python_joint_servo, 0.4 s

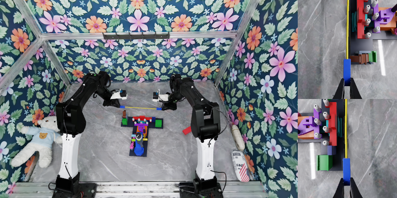R joints 10 123 108 -67 -28 -73, 422 -146 110, 0 49 -87, 100 -7 -3, 10. L joints -11 136 128 -80 31 82, 445 131 111, -7 -50 -86, -100 8 3, 10. Camera -119 -67 883, 62 1 -78, 0 -100 -1
right.servo_j([0.181, 2.148, 1.877, -1.176, -0.495, -1.283])
right.gripper.move(0.010)
left.servo_j([-0.193, 2.368, 2.238, -1.392, 0.540, 1.436])
left.gripper.move(0.010)

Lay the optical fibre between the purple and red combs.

right.servo_j([0.190, 1.929, 1.583, -1.046, -0.503, -1.256])
right.gripper.move(0.000)
left.servo_j([-0.217, 2.111, 1.856, -1.211, 0.537, 1.410])
left.gripper.move(0.000)
